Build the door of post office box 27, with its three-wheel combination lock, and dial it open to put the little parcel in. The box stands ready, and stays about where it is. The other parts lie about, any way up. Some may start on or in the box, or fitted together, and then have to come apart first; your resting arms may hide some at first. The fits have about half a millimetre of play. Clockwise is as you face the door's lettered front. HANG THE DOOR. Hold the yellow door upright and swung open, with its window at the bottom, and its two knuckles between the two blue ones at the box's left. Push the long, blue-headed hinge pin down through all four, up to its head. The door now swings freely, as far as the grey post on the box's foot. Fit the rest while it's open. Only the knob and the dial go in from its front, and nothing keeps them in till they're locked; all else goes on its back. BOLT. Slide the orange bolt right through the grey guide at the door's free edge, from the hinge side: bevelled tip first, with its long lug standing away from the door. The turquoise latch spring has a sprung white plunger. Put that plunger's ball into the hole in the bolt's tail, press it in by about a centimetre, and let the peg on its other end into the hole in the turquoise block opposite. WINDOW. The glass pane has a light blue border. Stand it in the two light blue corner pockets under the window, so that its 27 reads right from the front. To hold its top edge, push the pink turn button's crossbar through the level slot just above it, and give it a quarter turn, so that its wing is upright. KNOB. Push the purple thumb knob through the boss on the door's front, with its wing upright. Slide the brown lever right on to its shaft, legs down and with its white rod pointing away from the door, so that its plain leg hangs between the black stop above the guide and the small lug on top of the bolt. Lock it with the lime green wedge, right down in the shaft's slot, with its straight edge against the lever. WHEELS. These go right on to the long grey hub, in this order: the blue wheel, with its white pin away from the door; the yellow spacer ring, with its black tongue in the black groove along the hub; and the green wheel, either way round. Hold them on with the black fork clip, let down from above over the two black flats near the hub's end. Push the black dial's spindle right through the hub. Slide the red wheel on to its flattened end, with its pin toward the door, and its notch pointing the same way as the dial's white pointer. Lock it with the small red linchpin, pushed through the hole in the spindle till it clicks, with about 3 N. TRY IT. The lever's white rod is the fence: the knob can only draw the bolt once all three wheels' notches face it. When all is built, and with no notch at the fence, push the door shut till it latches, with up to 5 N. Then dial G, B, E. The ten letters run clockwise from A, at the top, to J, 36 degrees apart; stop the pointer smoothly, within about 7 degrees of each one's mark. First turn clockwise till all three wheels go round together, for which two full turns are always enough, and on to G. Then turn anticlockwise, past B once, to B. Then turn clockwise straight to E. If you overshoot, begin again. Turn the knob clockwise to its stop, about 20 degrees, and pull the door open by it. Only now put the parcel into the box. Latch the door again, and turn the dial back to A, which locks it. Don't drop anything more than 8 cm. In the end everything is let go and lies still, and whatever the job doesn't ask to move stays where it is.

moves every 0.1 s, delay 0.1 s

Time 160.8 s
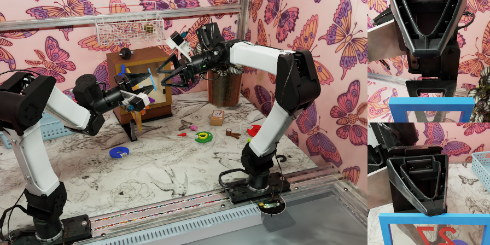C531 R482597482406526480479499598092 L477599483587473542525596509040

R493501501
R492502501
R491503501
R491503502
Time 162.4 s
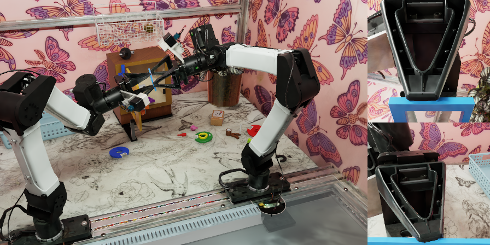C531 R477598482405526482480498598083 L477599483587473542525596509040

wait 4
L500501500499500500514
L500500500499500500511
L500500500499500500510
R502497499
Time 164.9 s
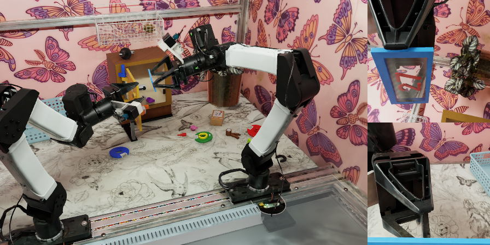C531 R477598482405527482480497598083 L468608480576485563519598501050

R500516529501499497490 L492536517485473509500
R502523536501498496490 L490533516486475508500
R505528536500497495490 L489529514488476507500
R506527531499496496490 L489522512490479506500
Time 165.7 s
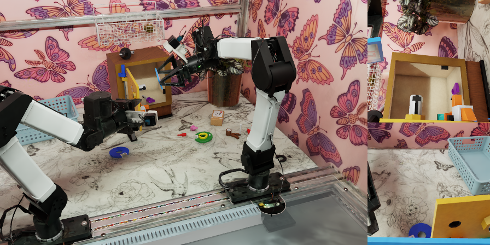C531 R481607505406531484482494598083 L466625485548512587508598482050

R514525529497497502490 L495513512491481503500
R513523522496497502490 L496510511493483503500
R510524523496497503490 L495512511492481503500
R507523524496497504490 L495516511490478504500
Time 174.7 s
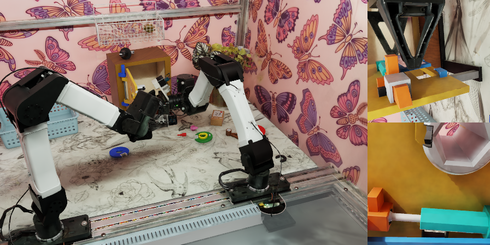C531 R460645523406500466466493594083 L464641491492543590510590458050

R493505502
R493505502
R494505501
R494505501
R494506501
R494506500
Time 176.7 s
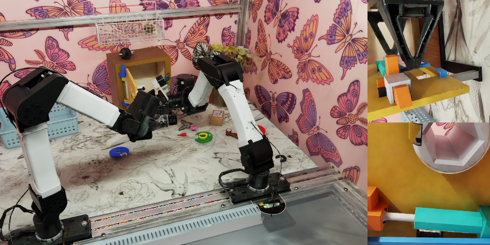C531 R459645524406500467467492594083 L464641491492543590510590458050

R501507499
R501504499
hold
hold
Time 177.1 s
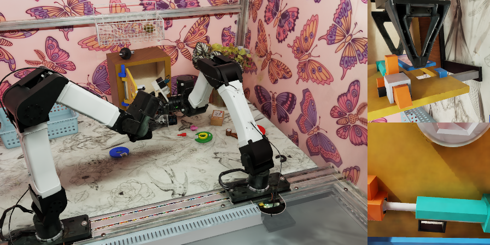C531 R459647524406501467467494594083 L464641491492543590510590458050

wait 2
R497499499
R495499498499500501490
R492499497499500502490
R491498498499500503490
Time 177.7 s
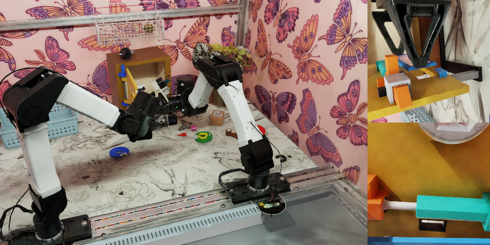C531 R459647524406500467467495594083 L464641491492543590510590458050

R491497497499500503490
R491494498500500503490
R492491500501500504490
R493490501502500504490
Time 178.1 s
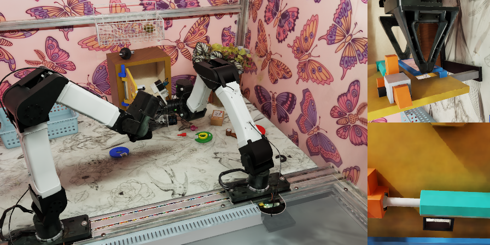C531 R458649522406499466466497594083 L464641491492543590510590458050

R493491501502500503490
R493491501502500503490
R493491501503500502490
R493491501503500502490
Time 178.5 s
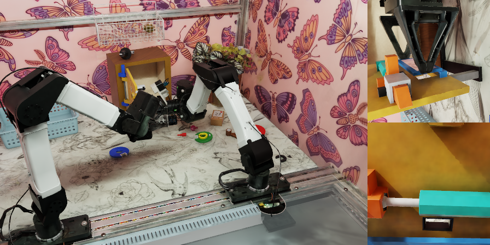C531 R458649522406498466466498594083 L464641491492543590510590458050

R493491501503500502490
R493492501503500502490
R493494501503500502490
R493495501503500502490
R493496501503500502490
R493496500503500502490
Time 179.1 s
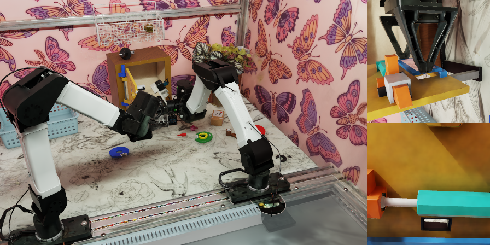C531 R458649522406498466466498594083 L464641491492543590510590458050

R494496500503500502490
R494496498503499502490
R494497496502499502490
R495498494502498502490
R495498493502498501490
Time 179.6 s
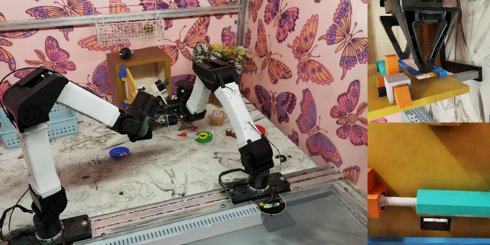C531 R458649523406497466466497594083 L464641491492543590510590458050

R495498493
R495498493
R495498493
R495498493
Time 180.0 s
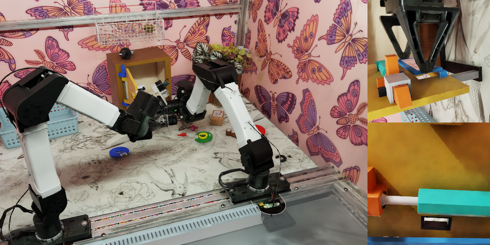C531 R458649523406497466466496594083 L464641491492543590510590458050

R494499494499498500490
R494500495497498499490
R494501496495499499490
R494502497494499498490
R494502496495499498490
R494502496496498499490
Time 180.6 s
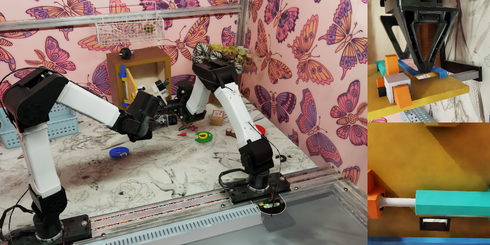C531 R458649523406497466466498594083 L464641491492543590510590458050

R494504497496499499490
R494506497496499499490
R494507497496499498490
R493508497496499498490
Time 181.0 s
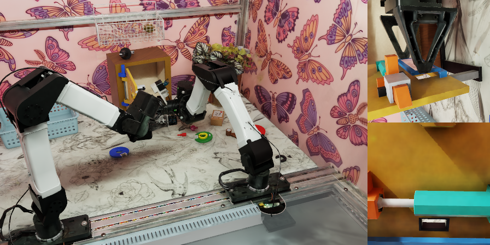C531 R458649523406497467467499594083 L464641491492543590510590458050

R494508497496499498490
R494508497496499498490
R494508497496499498490
R494508497496499498490
R494508497496499498490
R494507497496499498490
R494507497496499498490
R494507497496499498490
R496506498497499498490
R498505500498500498490
R501502501499500497490
R504500502500500497490
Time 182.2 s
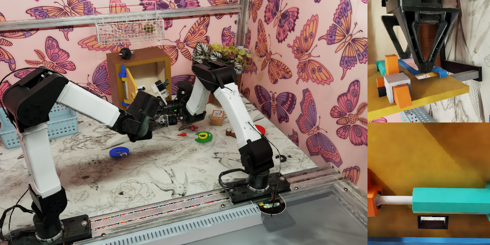C531 R458650523406497467467500594083 L464641491492543590510590458050

R505494502
R506486502503500499490
R506481503504501500490
R506479503504501501490
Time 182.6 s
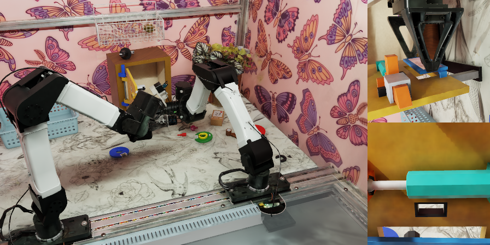C531 R458651523406500467467502594083 L464641491492543590510590458050

R506483503503501501490
R506488503
R504490501
R501489500
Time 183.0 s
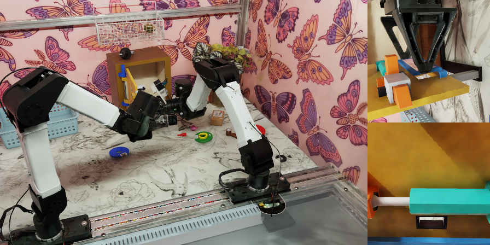C531 R458650523406500467467501594083 L464641491492543590510590458050

R498488500
R496488499
R496488498
R495488498
R493488497
R493488497
R493487497
R494488497
R494488497
R494488497
R493488497
R494488497
R494488497
R494488497
R494488497
R496488499
R499488501
R502488502
R504488502
R506488503
R508488504
R509488505
R509488505
R508488504
R508488503
R508488503
R508488503
R507488503
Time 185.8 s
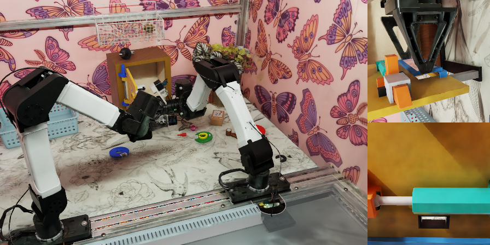C531 R458649523406500466466501594083 L464641491492543590510590458050

R505492504
R503497502
hold
hold
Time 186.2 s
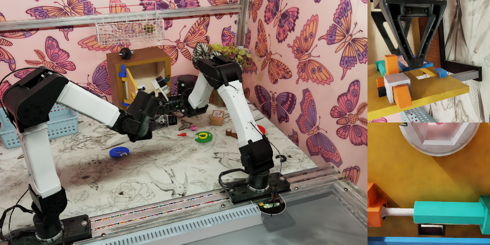C531 R459646524406500467467498594083 L464641491492543590510590458050

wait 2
R497501499
R494501498
R491501497
R490502498
R490502499
R489502499
R489502500
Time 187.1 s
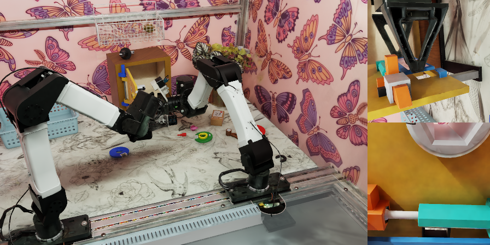C531 R458646522406500466466499594083 L464641491492543590510590458050

R490502502
R492502503
R493502504
R494502504
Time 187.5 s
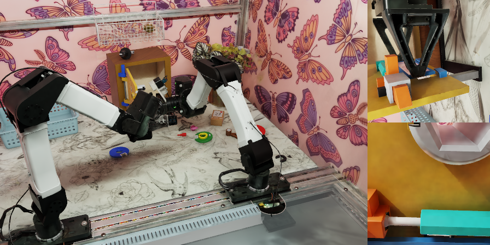C531 R457646522406500466466499594083 L464641491492543590510590458050

R494502504
R494502503
R495503503
R496505501
R498505501
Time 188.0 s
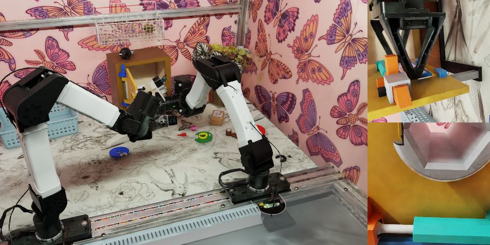C531 R456646523406500467467498594083 L464641491492543590510590458050

R499505500
R500504500
hold
hold
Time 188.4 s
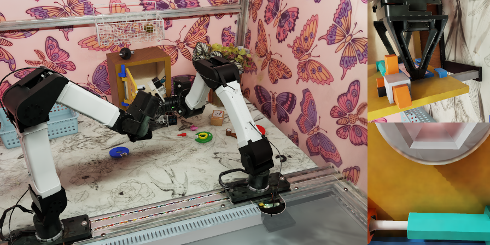C531 R456647523406500467467498594083 L464641491492543590510590458050

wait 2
R500499499501500502490
R500498499501499504490
R500498498502499506490
R500497498503499507490
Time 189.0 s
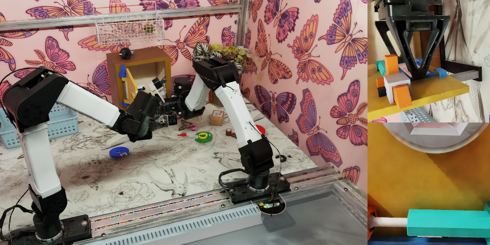C531 R456648523406498467467498594083 L464641491492543590510590458050

R500493497503499506490
R500491498503499505490
R500492498503499503490
R500493499502499502490
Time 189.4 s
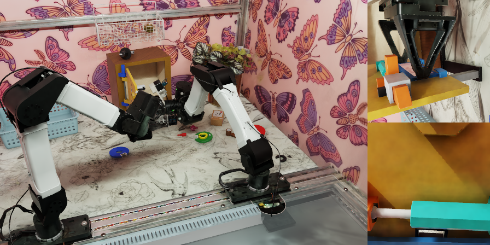C531 R456648523406495467467496594083 L464641491492543590510590458050

R500495498
R500497497
R500501496
R500504495501498500490
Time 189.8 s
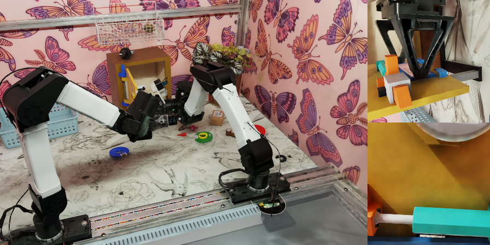C531 R456647522406494467467494594083 L464641491492543590510590458050

R500507494
R500508494
R500508494
R500508494499498498490
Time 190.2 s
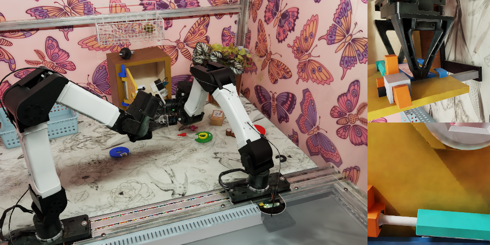C531 R456647522406493466467492594083 L464641491492543590510590458050

R500508494499497498490
R500508495499498498490
R500509496496498497490
R499509497494499497490
R499510498492499496490
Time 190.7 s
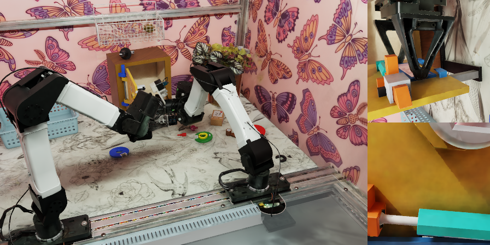C531 R456647522406493466467492594083 L464641491492543590510590458050

R499511499490499496490
R499510498492499496490
R499508498493499497490
R499507499495499497490
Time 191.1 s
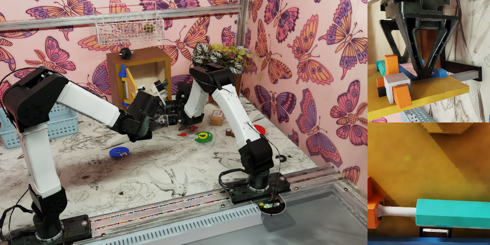C531 R456648522406494466466496594083 L464641491492543590510590458050

R499508499495500497490
R498509499496500497490
R499511499496500497490
R499511499495500497490
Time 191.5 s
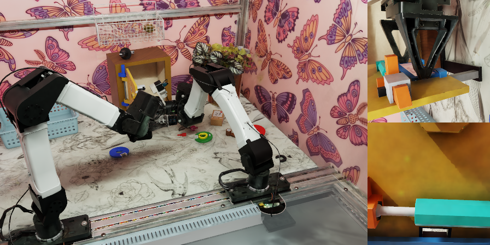C531 R456648522406494466466498594083 L464641491492543590510590458050

R499510499496500497490
R499510499496500497490
R499510499496499497490
R499510499496499498490
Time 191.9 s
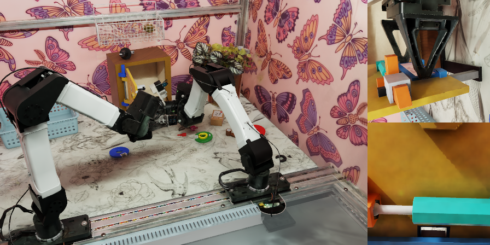C531 R456649522406494467467498594083 L464641491492543590510590458050

R499509499496499498490
R499506499497500498490
R499505499
R499505498
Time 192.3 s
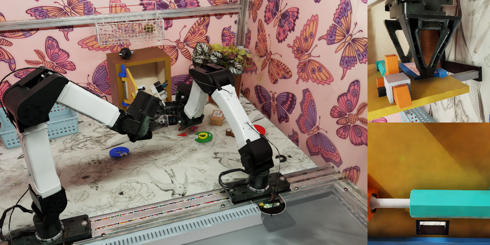C531 R456650522406494467467500594083 L464641491492543590510590458050

R501501500500500499490
R503498502501500500490
R503498501501500500514
R502498502501500500511
R502498502501501500510
R503497503
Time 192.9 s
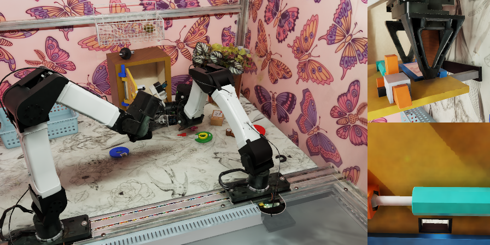C531 R456650522406494466465501594092 L464641491492543590510590458050

R503496503
R503496503
R503496503
R503496503
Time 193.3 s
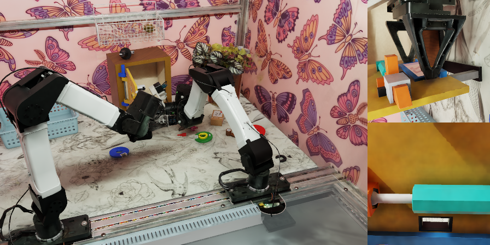C531 R456651522406495466465500594092 L464641491492543590510590458050

R503496503
R504495503
R508496504
R513497507501501501500
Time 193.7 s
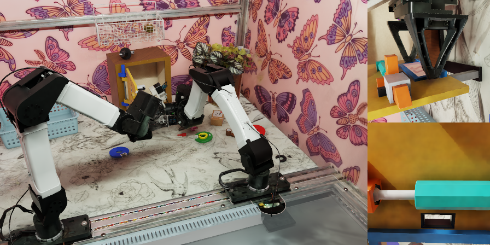C531 R456651522406495466466501594092 L464641491492543590510590458050

R520497509501502500500
R524498509500503498500
R526499507499506496460
R525494507500508495460
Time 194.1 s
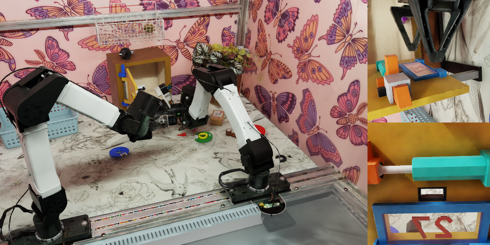C531 R462653524405496469469504595084 L464641491492543590510590458050

R523493505501512494460
R523496506500515492480
R524504505498519489489
R526508506497521487500
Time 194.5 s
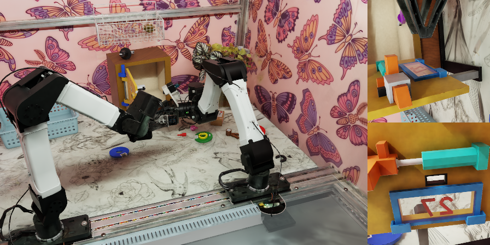C531 R470652524402502480480508598035 L464641491492543590510590458050

R527509507497522486500
R527509508497522486500
R528509508497523485500
R529510508496523485500
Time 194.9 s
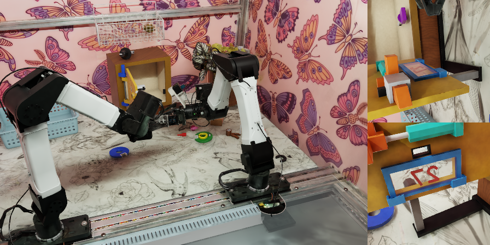C531 R478654523401515501503513599034 L464641491492543590510590458050

R530509508496523486500
R530509508496523486500
R530509508496523486500
R531508508496524486500
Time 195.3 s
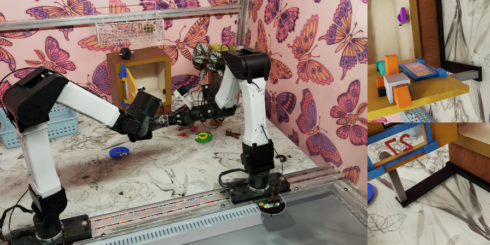C531 R486657523407530520526516595034 L464641491492543590510590458050

R532508508496524486500
R533508508495524486500
R532509507494524486500
R532509506494525486500
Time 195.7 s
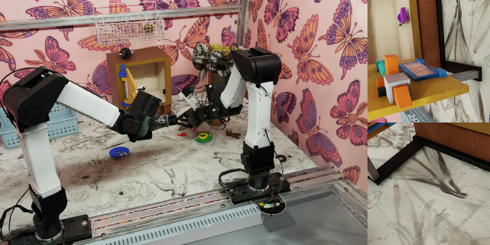C531 R495659524419544538548514587034 L464641491492543590510590458050

R533510505493525486500
R534510505493525487500
R524507504495518491500
R522507502496517492500
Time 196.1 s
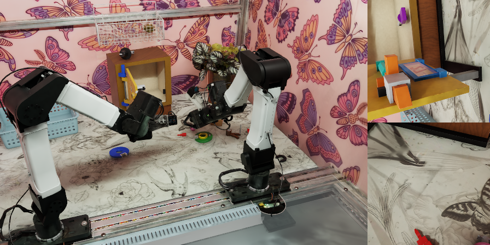C531 R505662525436557552568510573034 L464641491492543590510590458050

R519505502496515492500
R519503501497515493500
R513499503498511495500
R512499503499510496500
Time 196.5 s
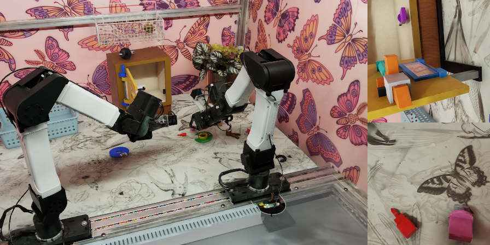C531 R510664524449564557578506562034 L464641491492543590510590458050

R510499502499509497500
R510497503500509497500
R509496503500509498500
R507496503500507499500
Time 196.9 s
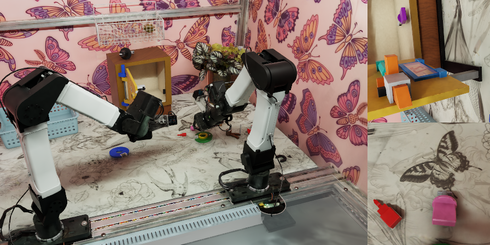C531 R514666524457568559583503556034 L464641491492543590510590458050

R506496502500507499500
R506495503501507499500
R504494503501505500500
R502493503502504501500
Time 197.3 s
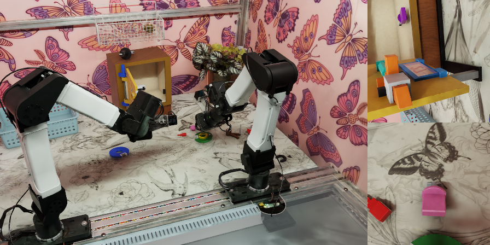C531 R516666524463571560586501551034 L464641491492543590510590458050

R500493503502502501500
R499493503502502502500
R498494503
R498493503
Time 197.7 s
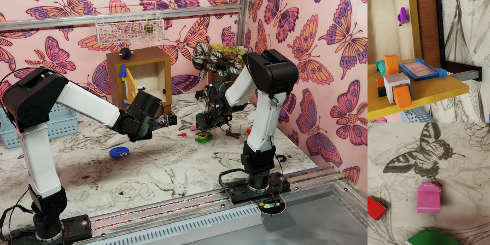C531 R517666524464571561587501550034 L464641491492543590510590458050

R498494503
R498494503
R498496503
R499497503
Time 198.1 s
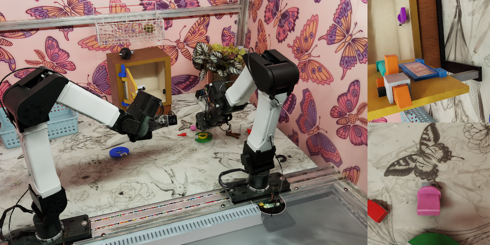C531 R516666524464570561587502549034 L464641491492543590510590458050

R499497503
R499497503
R499498502
R499498502
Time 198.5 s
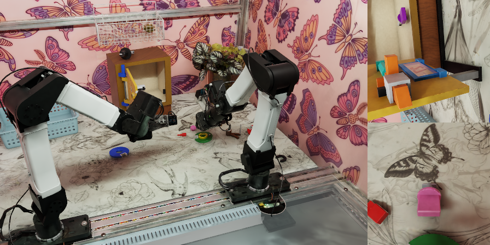C531 R516665524464570562587502549034 L464641491492543590510590458050

R499498502
R500499501
hold
R498502503
R497504505
R494510509
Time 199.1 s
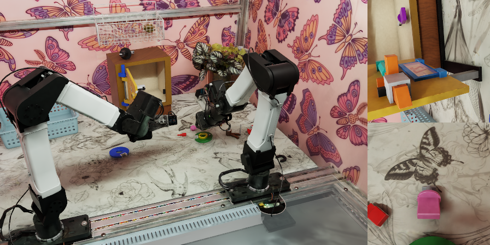C531 R516665525464569563587502549034 L464641491492543590510590458050

R491516513
R492512511
R492509512
R492507513
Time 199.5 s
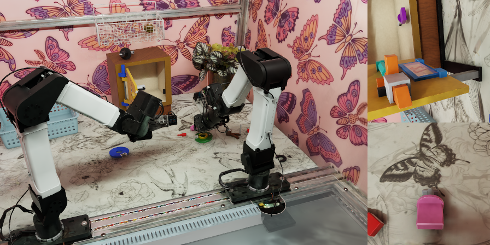C531 R514669527464570561587502549034 L464641491492543590510590458050

R492509513
R493510510
R495508508
R495507509
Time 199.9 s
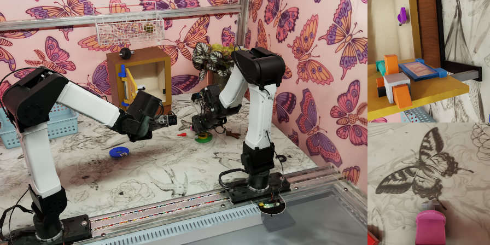C531 R513672530464569562587502549034 L464641491492543590510590458050

R495508508
R496507507
R497507505
R497507505
